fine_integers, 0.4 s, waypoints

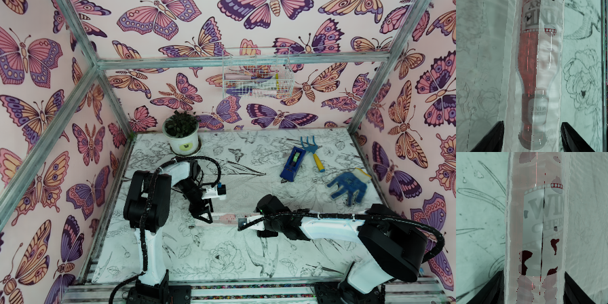R 245 -34 31, 43 40 -81, 88 0 47, 56. L 264 145 42, -41 -49 -77, -88 -2 48, 59. Camera -121 65 889, 64 0 -77, -2 -100 -2
24533,-3395,3097,19702,21792,9450,5569,26366,14525,4159,18621,-15931,29,5910

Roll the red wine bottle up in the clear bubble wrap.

23086,-3196,3220,21436,23247,7803,5068,25298,16013,5992,18483,-16289,-465,8376
